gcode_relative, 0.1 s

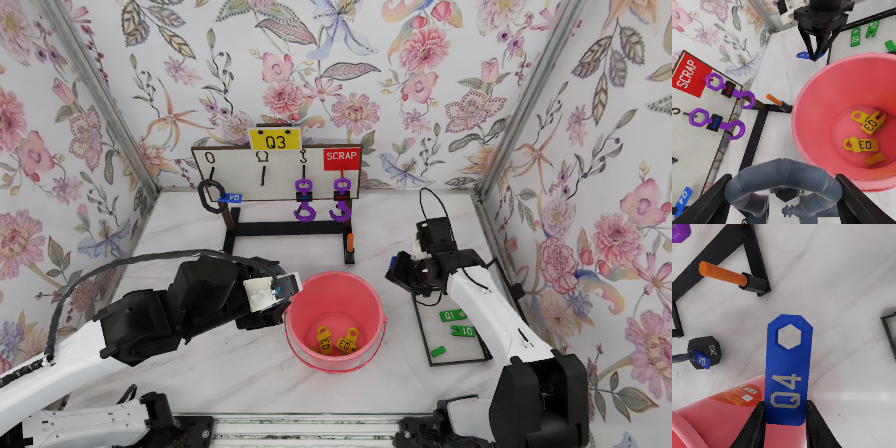R 306 -200 160, 40 37 -84, -23 -84 -49, 28. L 200 49 309, 61 -59 -53, -77 -30 -56, 75. Camera -130 -55 880, 64 0 -77, 0 -100 1

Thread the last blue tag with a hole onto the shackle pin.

T1 G91 G1 X2.8 Y10.3 Z6.2 A0.5 B-2.1 C3.4 S0.0
T2 G91 G1 X-1.0 Y4.2 Z-0.6 A3.2 B-1.7 C-1.4 S33.1
